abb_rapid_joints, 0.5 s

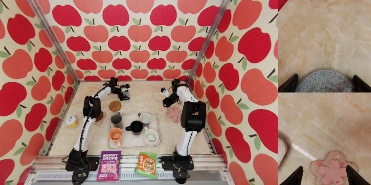R joints -3 111 89 -59 -10 -38, 404 -294 84, 16 16 -97, 60 -80 -4, 77. L joints -14 155 134 -41 44 55, 554 44 15, 16 -75 -64, -98 -18 -3, 92. Camera -126 -50 868, 64 -1 -77, -1 -100 1
T_ROB_R: MoveAbsJ [-3.0,111.1,88.8,-58.7,-10.1,-38.5], vmax, fine, tool0;
T_ROB_R: g_MoveTo 77.3;
T_ROB_L: MoveAbsJ [-13.8,155.0,134.1,-41.0,43.8,54.9], vmax, fine, tool0;
T_ROB_L: g_MoveTo 92.4;

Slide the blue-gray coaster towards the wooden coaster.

T_ROB_R: MoveAbsJ [6.4,109.4,92.0,-58.0,-14.3,-33.5], vmax, fine, tool0;
T_ROB_R: g_MoveTo 91.9;
T_ROB_L: MoveAbsJ [-7.8,155.0,132.6,-44.5,43.9,57.9], vmax, fine, tool0;
